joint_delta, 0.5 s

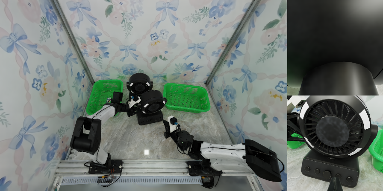R joints 63 65 15 39 34 6, 231 -60 182, 86 47 -17, 48 -88 -2, 0. L joints -11 93 55 -14 53 40, 342 103 157, 22 -86 -47, -95 -29 9, 35. Camera -114 76 882, 63 0 -78, 0 -100 0

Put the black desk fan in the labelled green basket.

L547400554408572498466
